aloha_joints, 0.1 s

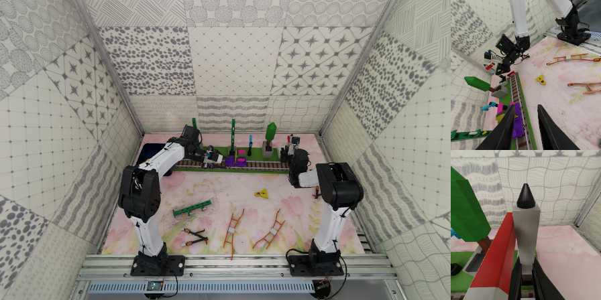R joints 3 114 50 53 5 0, 523 -288 117, 98 -4 -22, -4 -100 0, 16. L joints -16 107 86 -44 65 95, 350 47 215, -8 -93 -37, -83 27 -49, 35. Camera -135 44 878, 64 0 -76, 0 -100 0
[-0.287, 1.874, 1.496, -0.767, 1.127, 1.664, 0.39, 0.057, 1.998, 0.868, 0.920, 0.096, 0.009, 0.17]

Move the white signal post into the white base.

[-0.287, 1.874, 1.495, -0.767, 1.127, 1.664, 0.39, 0.056, 2.011, 0.865, 0.935, 0.088, 0.008, 0.00]
